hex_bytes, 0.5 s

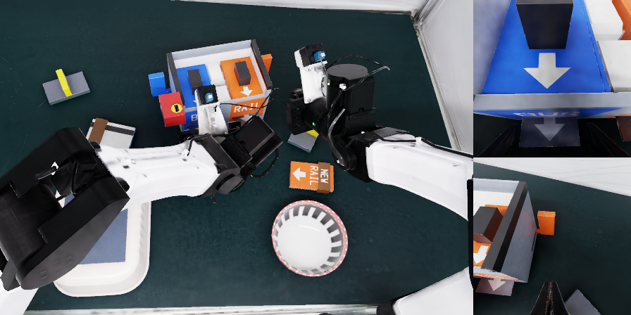R 167 613 435, -29 57 77, 94 -1 35, 0. L -2 679 384, -21 61 76, 96 1 27, 67. Camera 714, 8 90 44, 100 -9 0

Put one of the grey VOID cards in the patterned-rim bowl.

800800800800800800FFF7FE8028077E77FF804684
